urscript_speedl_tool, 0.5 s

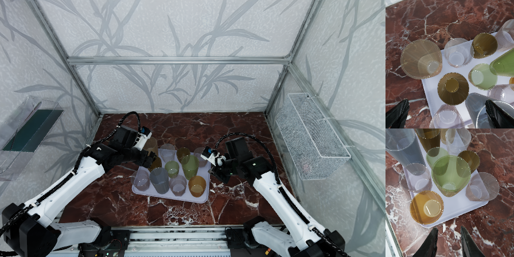R 83 686 345, -54 77 34, 49 -4 87, 30. L -209 681 418, 28 80 52, 89 0 -46, 95. Camera 883, 0 77 64, 100 0 0

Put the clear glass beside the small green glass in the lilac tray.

speedl(in_tool([0.000, -0.001, 0.001, 0.00, 0.00, 0.00]), a=5) # right
rq_move(174) # right
speedl(in_tool([0.000, 0.000, 0.000, 0.00, 0.00, 0.00]), a=5) # left
rq_move(0) # left
